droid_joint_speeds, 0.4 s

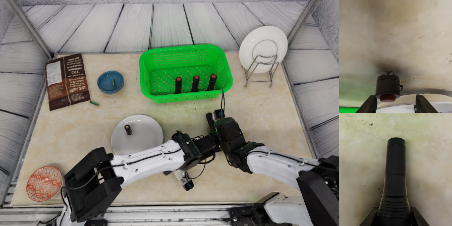R joints 24 81 25 4 11 13, 298 -207 19, 63 7 -77, 11 -99 0, 36. L joints -66 121 89 -64 -24 83, 218 -10 36, 34 24 -91, -50 87 4, 44. Camera -24 -5 800, 49 -3 -87, -8 -100 -1

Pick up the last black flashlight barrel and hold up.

[0.09, -0.33, 0.53, -0.79, -0.15, 0.08, 1.00, 0.15, -0.49, -0.35, 0.37, 0.14, -0.97, 0.49]
